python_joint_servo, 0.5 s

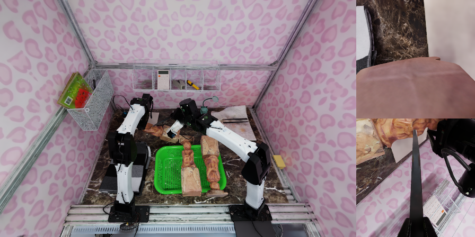R joints 42 111 106 -27 1 -117, 422 80 273, 64 56 -53, 5 66 75, 15. L joints -8 125 121 -76 -20 -89, 464 288 144, 20 30 -93, 97 -17 16, 53. Camera -119 52 889, 65 0 -76, -1 -100 -1
right.servo_j([0.740, 1.936, 1.852, -0.472, 0.019, -2.046])
right.gripper.move(0.015)
left.servo_j([-0.147, 2.178, 2.110, -1.327, -0.341, -1.550])
left.gripper.move(0.053)

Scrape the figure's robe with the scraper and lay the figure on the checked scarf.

right.servo_j([0.741, 1.987, 1.945, -0.493, 0.009, -2.043])
right.gripper.move(0.000)
left.servo_j([-0.147, 2.175, 2.096, -1.302, -0.346, -1.561])
left.gripper.move(0.014)
